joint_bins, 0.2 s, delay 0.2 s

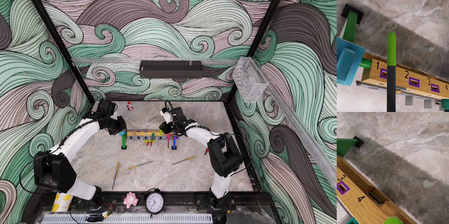R joints 29 103 70 -13 -23 8, 387 -17 141, 38 65 -66, 59 -72 -37, 13. L joints -11 88 74 -51 13 -41, 351 196 183, 38 -30 -88, 36 -82 44, 6. Camera -134 -53 896, 65 -1 -76, 0 -100 1

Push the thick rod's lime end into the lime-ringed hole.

128 128 128 128 128 128 0 115 130 127 132 133 115 0
